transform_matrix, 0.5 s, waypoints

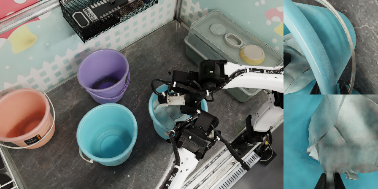R 227 -92 181, 13 7 -99, 76 -65 5, 9. L 171 -27 170, 45 -33 -83, -68 48 -55, 17. Camera 7 286 962, 41 -32 -86, -62 -79 0
right matrix: 0.641 0.756 0.134 0.227 0.754 -0.652 0.075 -0.092 0.144 0.053 -0.988 0.181; gripper: 0.009
left matrix: -0.583 -0.677 0.449 0.171 -0.812 0.484 -0.325 -0.027 0.003 -0.554 -0.832 0.170; gripper: 0.017

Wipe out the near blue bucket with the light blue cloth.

right matrix: 0.657 0.743 0.131 0.261 0.742 -0.667 0.066 -0.102 0.136 0.054 -0.989 0.151; gripper: 0.000
left gripper: 0.003
